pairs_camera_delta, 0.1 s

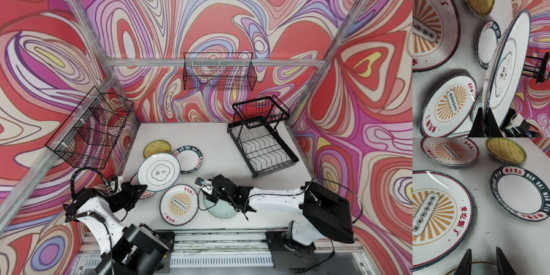R -17 241 718, -67 4 74, 38 -84 38, 31. L -271 218 632, 48 -14 87, 34 -88 -33, 5. Camera 794, 0 -63 -77

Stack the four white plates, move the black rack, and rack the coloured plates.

R: position x=+11 y=+12 z=+29 rotation rx=-15.5 ry=+2.4 rz=+4.4 grip=+1 | L: position x=+21 y=+31 z=+15 rotation rx=-0.5 ry=+8.3 rz=+9.2 grip=-5
